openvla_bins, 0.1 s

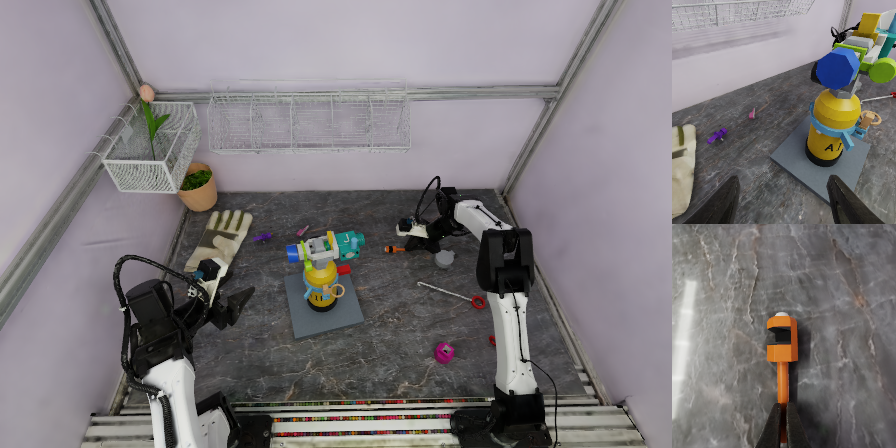R 230 74 1050, -62 50 61, -3 -79 61, 7. L -214 132 730, 57 -41 72, 80 47 -36, 62. Camera 878, 0 -63 -77

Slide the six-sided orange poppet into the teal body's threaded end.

128 124 122 128 127 129 0 128 128 128 128 128 128 172
